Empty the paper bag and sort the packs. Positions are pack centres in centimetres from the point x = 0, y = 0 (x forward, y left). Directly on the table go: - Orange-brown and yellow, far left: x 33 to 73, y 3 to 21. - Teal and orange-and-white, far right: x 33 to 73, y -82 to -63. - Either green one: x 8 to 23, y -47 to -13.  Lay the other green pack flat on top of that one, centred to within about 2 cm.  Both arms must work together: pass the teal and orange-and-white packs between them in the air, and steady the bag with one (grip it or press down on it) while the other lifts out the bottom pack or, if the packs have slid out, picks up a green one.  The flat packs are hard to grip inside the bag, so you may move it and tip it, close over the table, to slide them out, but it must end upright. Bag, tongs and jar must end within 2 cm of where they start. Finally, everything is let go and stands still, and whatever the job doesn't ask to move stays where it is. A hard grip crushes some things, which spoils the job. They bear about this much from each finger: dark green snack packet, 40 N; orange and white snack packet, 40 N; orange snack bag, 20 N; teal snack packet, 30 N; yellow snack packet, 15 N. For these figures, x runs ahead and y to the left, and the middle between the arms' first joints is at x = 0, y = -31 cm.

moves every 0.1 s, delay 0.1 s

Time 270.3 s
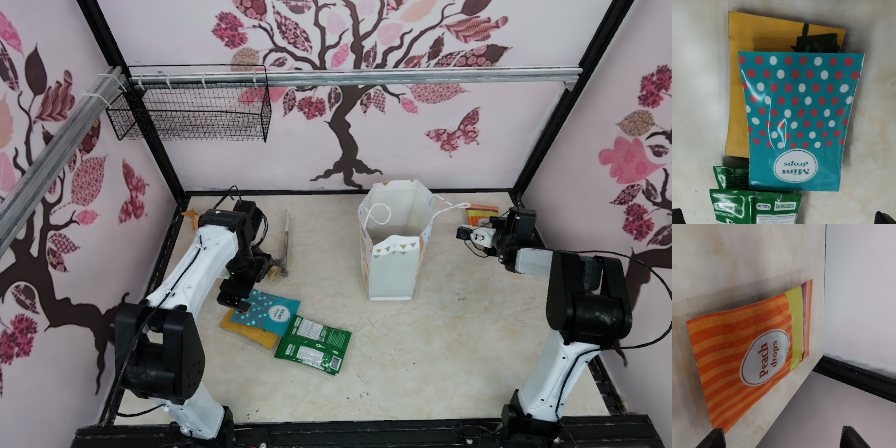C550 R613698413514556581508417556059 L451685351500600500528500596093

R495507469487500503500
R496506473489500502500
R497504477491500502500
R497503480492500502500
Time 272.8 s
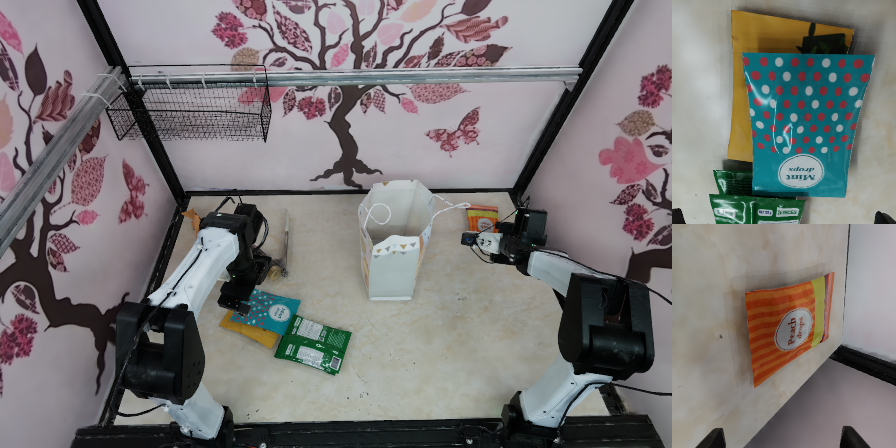C550 R612693401513566574509425566059 L451688351500600499528501596093

L511529515
L508526513
L507526510
L507524509
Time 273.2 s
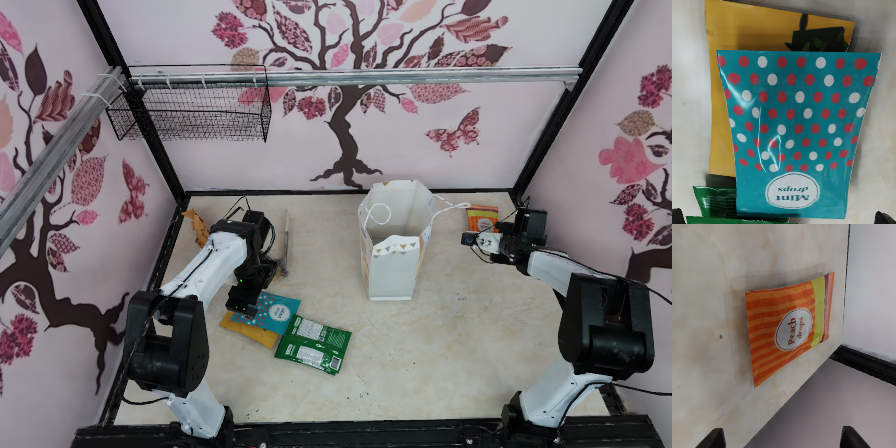C550 R612693401513566574509425566059 L453695353500600499528501596093

L507521509
L507519508
L506518507
L506517506
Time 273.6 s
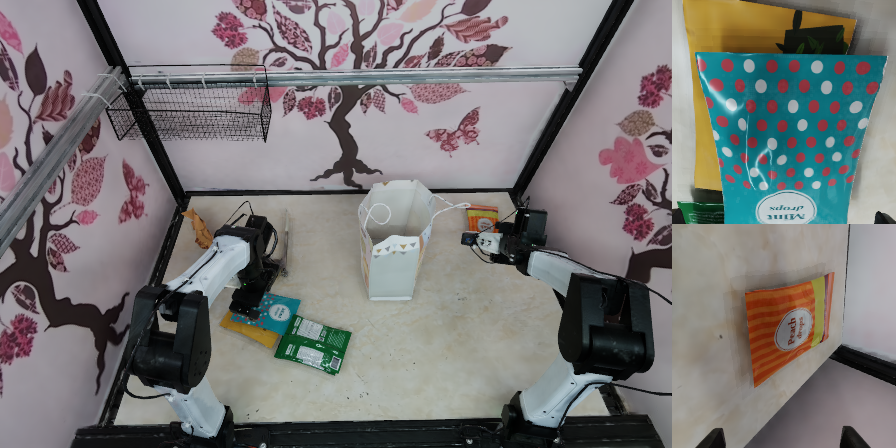C550 R612693401513566574510425566059 L453700354500600500528500596093

L506517506
L506516505
L506514504
L505511504
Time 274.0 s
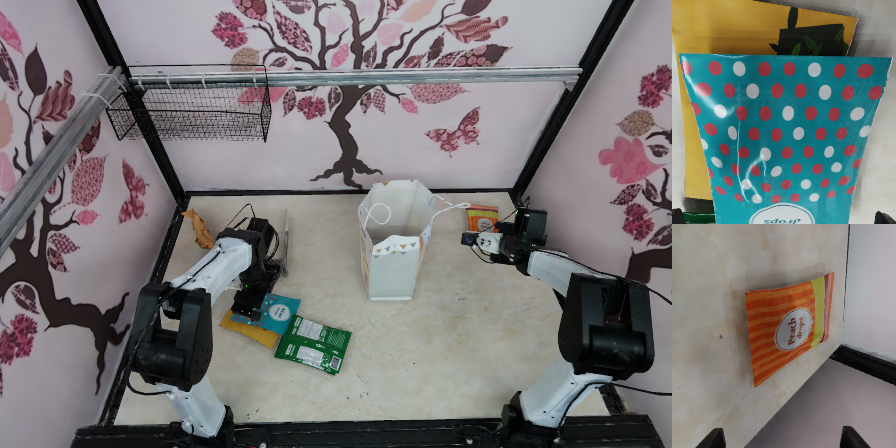C550 R611693401513566574510425566059 L454702354500600501528499596093

L505509504
L505509503
L504509502
L504509502
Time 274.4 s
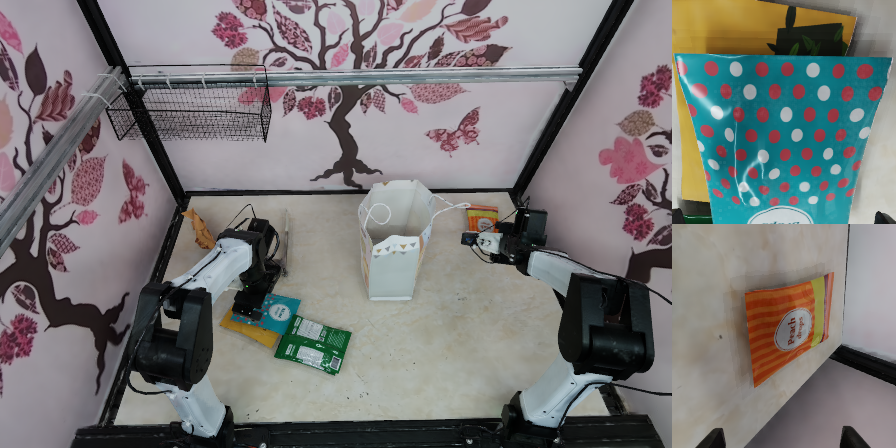C550 R611693401513566574510425565059 L454703354500600501528499596093

L504508502
L502504501
L501501501
hold
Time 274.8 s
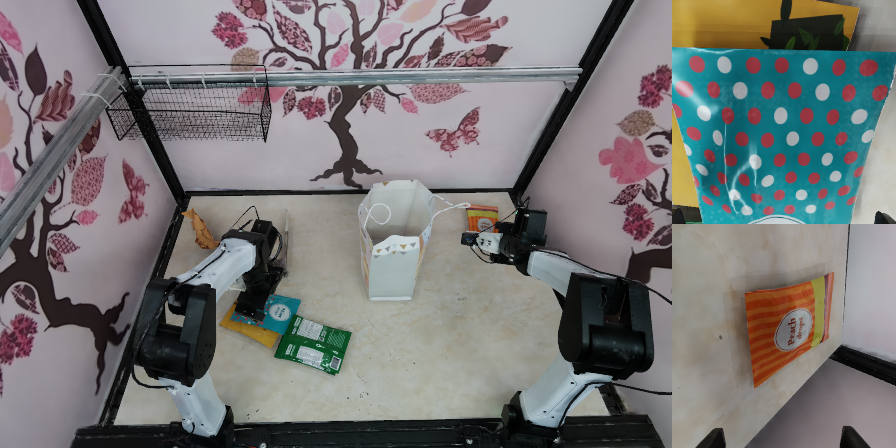C550 R612694401513566574510425565059 L455705355500600500528500596093

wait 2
L501507500
L502515501499501500500
R497490489 L502517501
R494480477 L501514501
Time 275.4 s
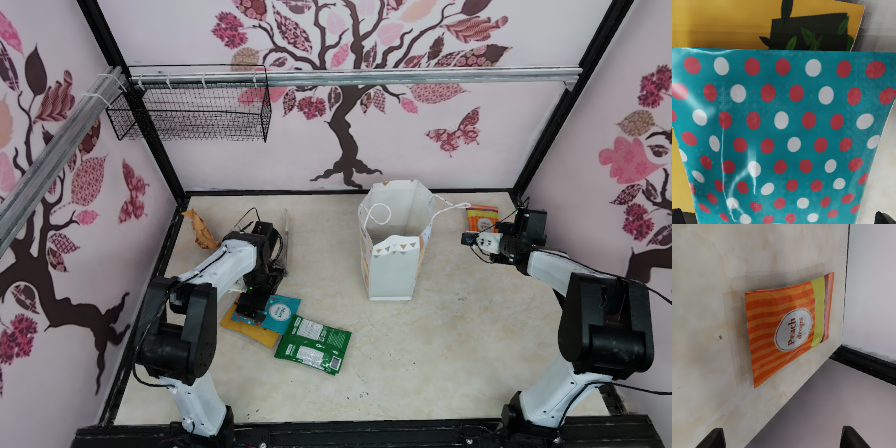C550 R612693401513566574510425565059 L455707355500600499528501596093

R492472466501499500500 L501509502
R493475466 L501505502
R491482463 L501506502
R488491459496499500500 L501508501
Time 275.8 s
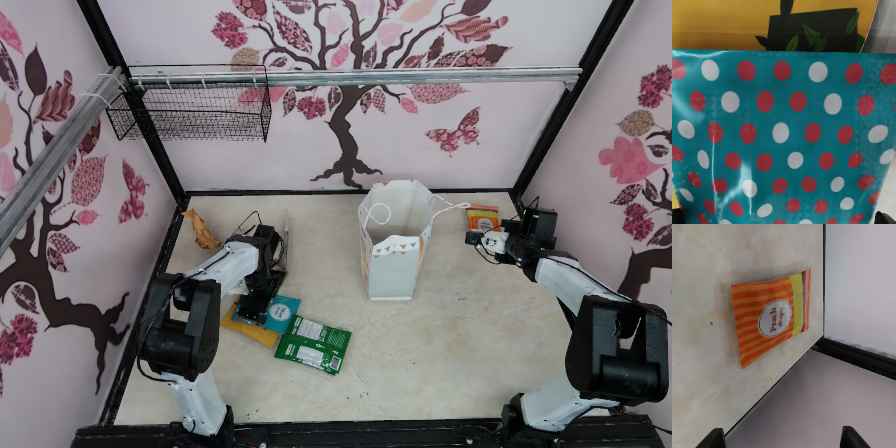C550 R610683395513562578509421561059 L455710355500600499528501596093

R485494452494498501500 L501509501
R487494460495498500500 L500509501
R486495460496498500500 L500508500
R484500457495497500500 L500507500
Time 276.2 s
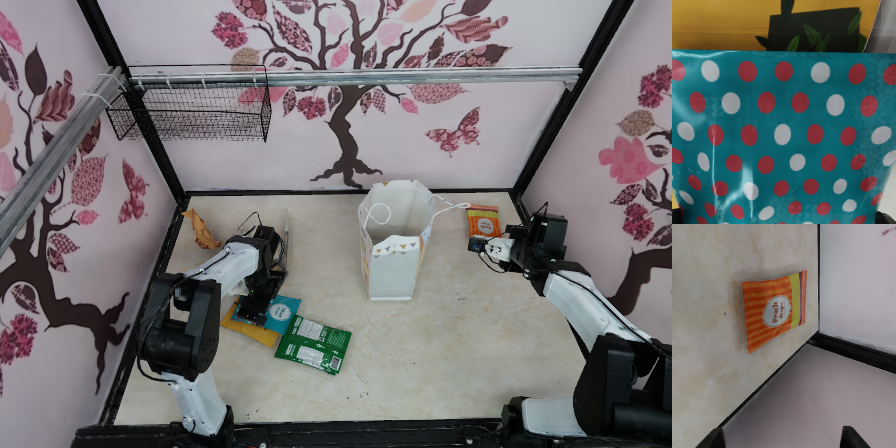C550 R608677385512561578508421560059 L455710355500600499528501596093

R481502450494496500500 L500507499
R485501459495497500500 L500507499
R484504459495496500505 L500507499499501500495
R482509456494496500505 L500506499499501500495
